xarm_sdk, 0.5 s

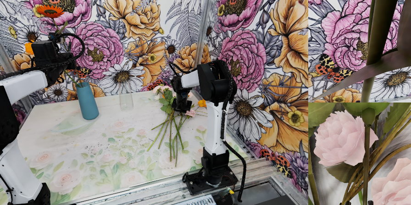R 386 -331 47, 22 -20 -95, -57 -82 4, 18. L 531 209 379, 98 -19 -7, -19 -98 3, 3. Camera -284 7 633, 80 -20 -57, -25 -97 0
right.set_servo_cartesian([386.0, -331.5, 47.5, 177.7, -17.2, -34.2])
right.set_gripper_position(160)
left.set_servo_cartesian([530.6, 208.9, 379.5, 154.3, -85.7, 14.8])
left.set_gripper_position(26)

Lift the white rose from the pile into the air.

right.set_servo_cartesian([380.3, -333.5, 39.4, 176.5, -16.7, -33.4])
right.set_gripper_position(157)
left.set_servo_cartesian([554.5, 204.7, 313.0, 172.5, -77.7, -3.6])
left.set_gripper_position(4)
